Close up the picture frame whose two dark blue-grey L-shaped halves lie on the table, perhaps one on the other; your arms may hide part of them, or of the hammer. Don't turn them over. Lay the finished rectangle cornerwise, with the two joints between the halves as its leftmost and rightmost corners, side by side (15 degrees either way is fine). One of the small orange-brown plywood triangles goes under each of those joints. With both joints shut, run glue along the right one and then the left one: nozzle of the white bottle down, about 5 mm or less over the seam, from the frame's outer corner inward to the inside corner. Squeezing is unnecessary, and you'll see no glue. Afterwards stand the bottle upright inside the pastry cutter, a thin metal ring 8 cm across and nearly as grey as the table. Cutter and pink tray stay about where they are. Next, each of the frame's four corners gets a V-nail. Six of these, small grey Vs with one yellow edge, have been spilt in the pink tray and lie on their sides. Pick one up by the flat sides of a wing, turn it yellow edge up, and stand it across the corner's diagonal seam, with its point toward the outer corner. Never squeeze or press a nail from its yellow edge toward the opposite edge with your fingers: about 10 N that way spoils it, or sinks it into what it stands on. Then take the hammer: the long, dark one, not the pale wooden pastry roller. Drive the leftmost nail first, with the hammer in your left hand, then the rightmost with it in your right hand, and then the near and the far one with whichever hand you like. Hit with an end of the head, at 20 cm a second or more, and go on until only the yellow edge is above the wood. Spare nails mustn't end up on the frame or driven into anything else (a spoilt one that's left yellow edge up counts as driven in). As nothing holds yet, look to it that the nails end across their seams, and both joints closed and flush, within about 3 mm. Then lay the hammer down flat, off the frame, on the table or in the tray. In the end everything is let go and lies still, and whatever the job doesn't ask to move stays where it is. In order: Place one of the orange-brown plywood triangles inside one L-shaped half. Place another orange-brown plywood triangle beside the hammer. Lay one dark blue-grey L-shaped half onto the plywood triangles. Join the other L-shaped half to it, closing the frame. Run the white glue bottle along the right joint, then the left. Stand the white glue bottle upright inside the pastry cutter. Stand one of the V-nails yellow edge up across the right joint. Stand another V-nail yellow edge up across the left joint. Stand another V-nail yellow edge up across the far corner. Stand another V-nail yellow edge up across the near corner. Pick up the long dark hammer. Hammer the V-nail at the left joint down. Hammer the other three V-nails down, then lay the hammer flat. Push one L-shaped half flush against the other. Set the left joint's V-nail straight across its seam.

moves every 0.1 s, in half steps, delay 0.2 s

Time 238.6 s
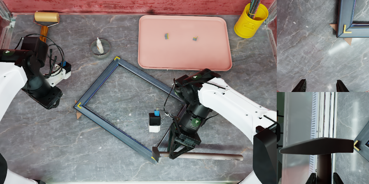C566 R526678278457562435497571570020 L430685321498600500582502443040

R504496495
hold
hold
hold
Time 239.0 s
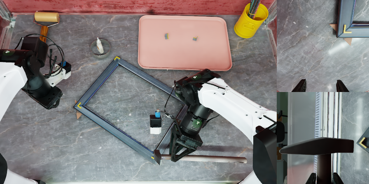C566 R527677276458561432499574567020 L430685321498600500582502443040

hold
R493580510464500479490
R488660520429500459490
R488650520434500462490
R493596510464500479490
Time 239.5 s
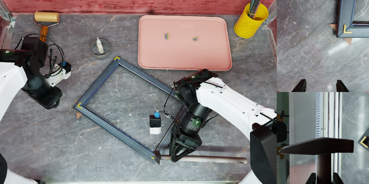C566 R527682276462556427503580560020 L430685321498600500582502443040

R505440497536498519490
R516362494585496539490
R514368494575498536490
R507416498542500520490
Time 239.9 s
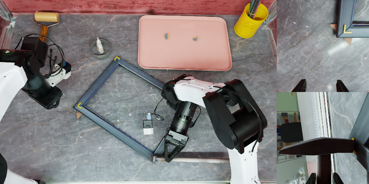C566 R526691276464546419509588546020 L430685321498600500582502443040

R501496502
R500530508490502491490
R497522510497502495490
R497512510
